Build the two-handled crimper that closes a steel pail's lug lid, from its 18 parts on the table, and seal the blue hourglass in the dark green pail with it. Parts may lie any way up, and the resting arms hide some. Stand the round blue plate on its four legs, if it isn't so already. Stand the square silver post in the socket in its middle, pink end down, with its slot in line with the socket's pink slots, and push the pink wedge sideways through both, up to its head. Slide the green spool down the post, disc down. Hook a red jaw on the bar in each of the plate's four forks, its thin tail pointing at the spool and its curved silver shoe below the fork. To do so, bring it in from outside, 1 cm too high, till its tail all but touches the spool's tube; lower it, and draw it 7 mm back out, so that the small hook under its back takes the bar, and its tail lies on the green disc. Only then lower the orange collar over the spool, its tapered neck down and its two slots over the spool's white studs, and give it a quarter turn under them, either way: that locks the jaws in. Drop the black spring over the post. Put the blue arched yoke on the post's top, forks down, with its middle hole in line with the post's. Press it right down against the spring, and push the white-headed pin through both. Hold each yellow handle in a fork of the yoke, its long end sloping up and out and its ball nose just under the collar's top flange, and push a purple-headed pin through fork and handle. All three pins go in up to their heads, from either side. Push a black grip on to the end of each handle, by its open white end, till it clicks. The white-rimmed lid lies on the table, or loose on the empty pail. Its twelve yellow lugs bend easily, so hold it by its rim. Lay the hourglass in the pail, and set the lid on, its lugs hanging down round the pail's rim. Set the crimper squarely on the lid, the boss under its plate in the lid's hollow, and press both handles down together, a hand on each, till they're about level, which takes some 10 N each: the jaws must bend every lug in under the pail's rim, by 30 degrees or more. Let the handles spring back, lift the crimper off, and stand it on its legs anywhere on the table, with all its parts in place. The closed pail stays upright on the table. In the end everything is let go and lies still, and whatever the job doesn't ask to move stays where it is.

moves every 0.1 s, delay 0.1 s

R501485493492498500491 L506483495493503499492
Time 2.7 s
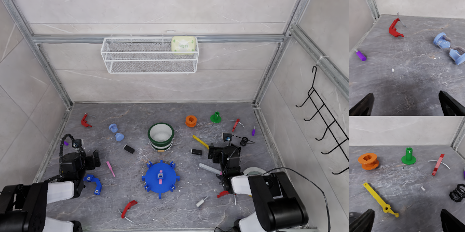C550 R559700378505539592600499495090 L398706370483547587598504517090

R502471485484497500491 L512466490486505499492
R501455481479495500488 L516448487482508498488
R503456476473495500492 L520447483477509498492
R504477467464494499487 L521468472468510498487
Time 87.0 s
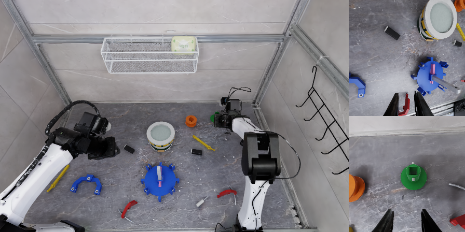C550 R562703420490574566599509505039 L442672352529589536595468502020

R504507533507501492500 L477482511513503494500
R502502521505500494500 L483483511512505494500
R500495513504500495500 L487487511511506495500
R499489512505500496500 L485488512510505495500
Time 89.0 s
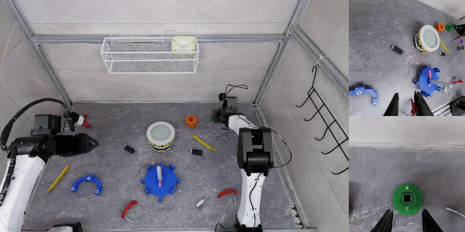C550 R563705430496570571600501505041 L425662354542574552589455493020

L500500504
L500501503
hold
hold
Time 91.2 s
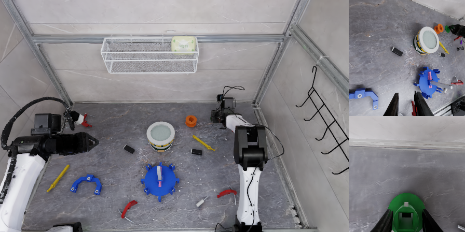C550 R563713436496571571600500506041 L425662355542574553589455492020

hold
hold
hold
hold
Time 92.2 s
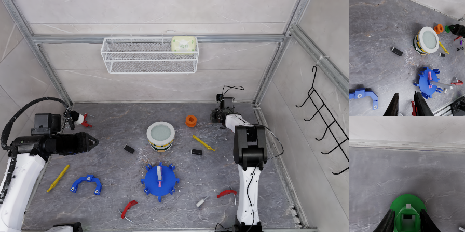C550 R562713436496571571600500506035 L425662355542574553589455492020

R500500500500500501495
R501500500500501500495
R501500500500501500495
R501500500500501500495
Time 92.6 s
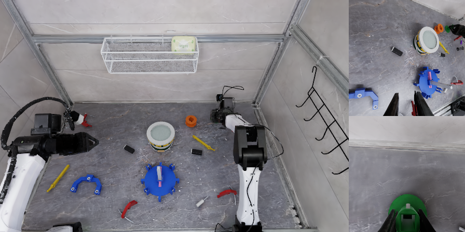C550 R562713436496571571600500506028 L425662355542574553589455492020

R500500500500500500495
R500500500500500500495
R500500500500500500495
R500500500500500500507
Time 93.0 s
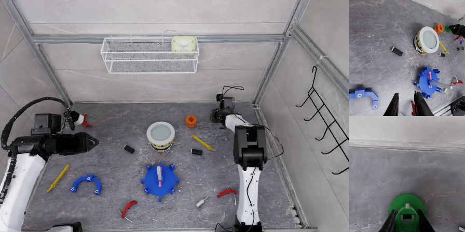C550 R562713436496571571600500506027 L425662355542574553589455492020

hold
hold
hold
R500485498500500500490
R499470497500499500490
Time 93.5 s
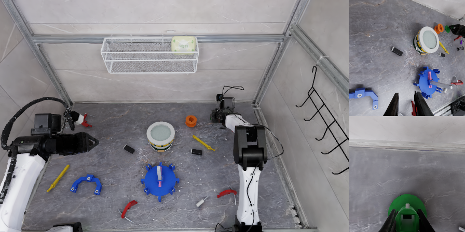C550 R562713436496571571600500506027 L425662355542574553589455492020

R490465486500494500490
R481461476501489500490
R474457467503485500490
R476462474503487501490
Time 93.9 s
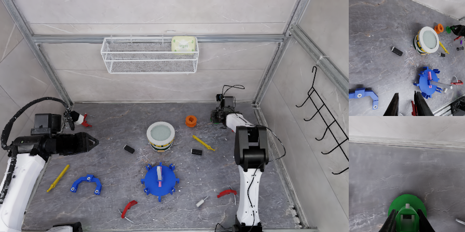C550 R561710432494573568600500510027 L425662355542574553589455492020

R473466475504485501490
R471470472503484501490
R468473463502482500490
R473471473503485500490
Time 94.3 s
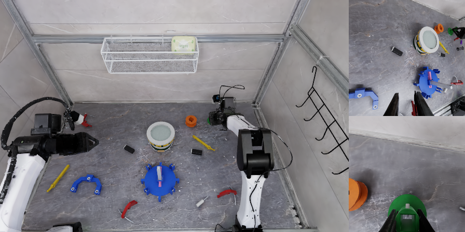C550 R555704424485572567598500522027 L425662355542574553589455492020

R472468473504484501490
R471469470503483501490
R468472461502482501490
R473475469502485501490
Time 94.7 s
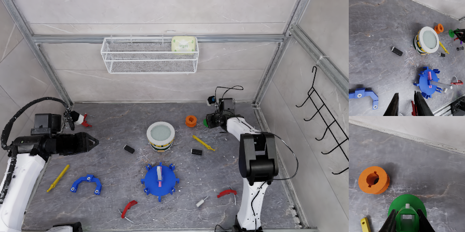C550 R548699417476572566594500535027 L425662355542574553589455492020

R472474469502484501490
R472475466501484501490
R469476459500482501490
R474479465500485501490
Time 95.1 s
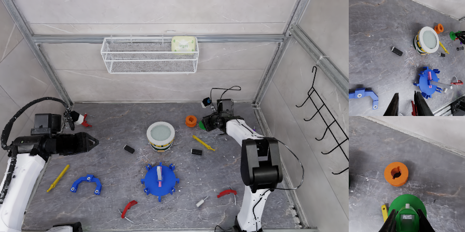C550 R541694409467571562588499547027 L425662355542574553589455492020

R474477465501484501490
R474479463501483501490
R470478456500481501490
R475480464500485501490
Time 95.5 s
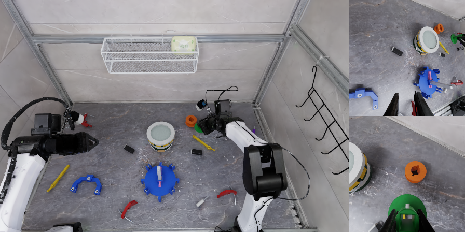C550 R534690402459571557581499559027 L425662355542574553589455492020

R474479463500485502490
R474481461500484501490
R470481454499482501490
R476483462499485501490
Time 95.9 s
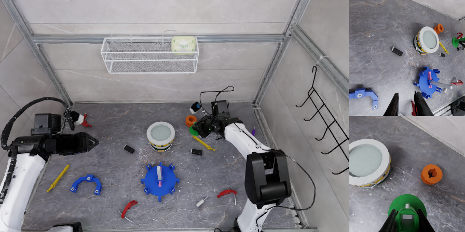C550 R526685394452571552572498569027 L425662355542574553589455492020

R476482461499484502490
R477483459499484502490
R472480454499482501490
R477482461499485502490
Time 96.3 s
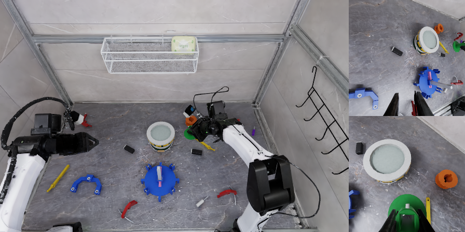C550 R519681385446571545562498578027 L425662355542574553589455492020

R477482460499484502490
R477482459499484502490
R473478455499482502490
R478478462500485502490
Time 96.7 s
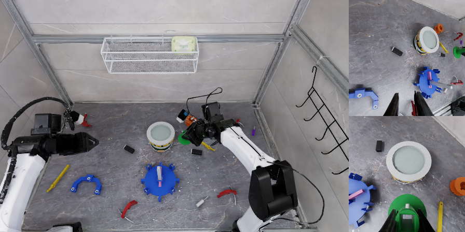C550 R512678377441572536551499586027 L425662355542574553589455492020

R478475462500485502490
R478474462501484502490
R474471457501482503490
R479474463501485503490
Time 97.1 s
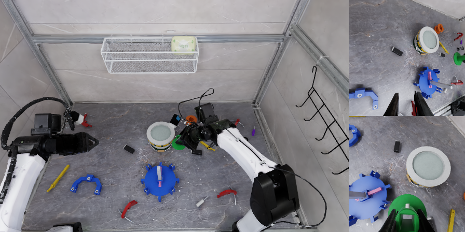C550 R505675368437573527539499592027 L425662355542574553589455492020

R481474462500485503490
R480475461500484503490
R475473455500482503490
R481476462500485503490
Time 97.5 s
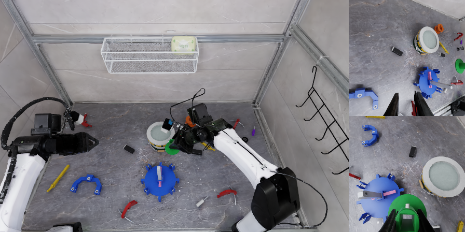C550 R498671360434573518525499597027 L425662355542574553589455492020

R482475461499486503490
R482474460499485503490
R481474458499484503490
R484478462499486503490
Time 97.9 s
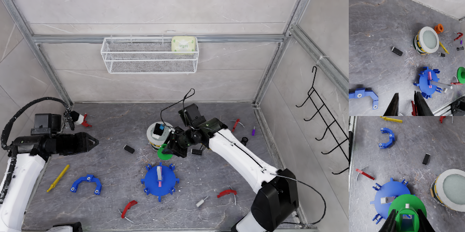C550 R490666351432572510512498599027 L425662355542574553589455492020

R490492469498489502490
R495502475498491502490
R496505477498492502490
R498509480498494502490
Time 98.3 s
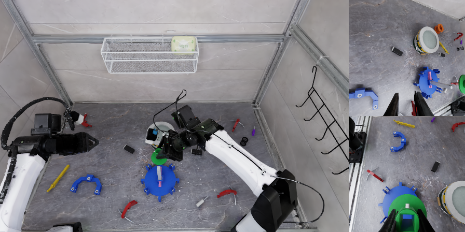C550 R486665345431572503503498600027 L425662355542574553589455492020

R498507484499495503490
R499504487500496503490
R499501489500497504490
R499500489500497504490
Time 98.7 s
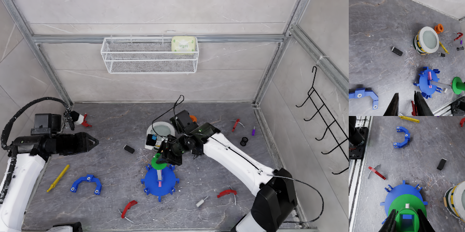C550 R486670344432573501501500600027 L425662355542574553589455492020

R500501489500497504490
R500501488500497504490
R500497488500497504490
R500494489500497504490
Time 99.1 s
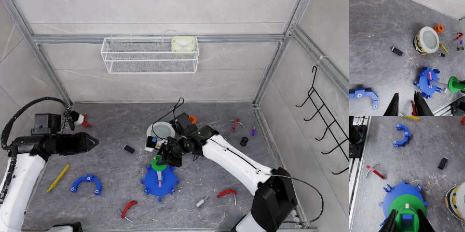C550 R486673344432573501501500600027 L425662355542574553589455492020

R500490489500497504490
R500491488500497504490
R500491488500497504490
R500491488500497504490
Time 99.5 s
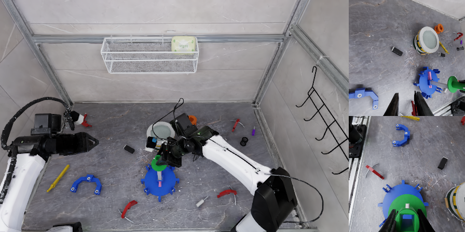C550 R486674344432573501501499600027 L425662355542574553589455492020

R500492489500497503490
R500495492499498502490
R500499496
R501502498
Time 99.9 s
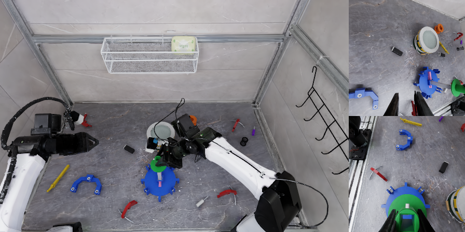C550 R485671341429570500499499600027 L425662355542574553589455492020

R501503499
R502503499
R501503500
R501502500
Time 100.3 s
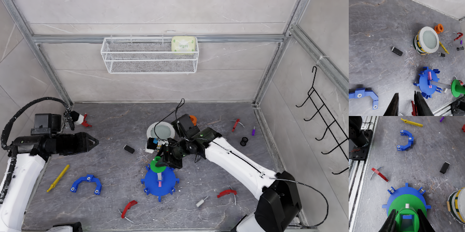C550 R485671341429570499498499600027 L425662355542574553589455492020

hold
hold
hold
hold
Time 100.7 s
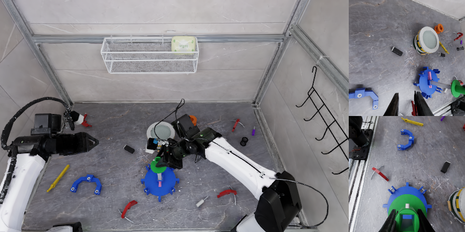C550 R486671341429571499498500600027 L425662355542574553589455492020

hold
R499503501
R499506501500499500490
R498509501
R498510501500498501490
R497508502
R497504503
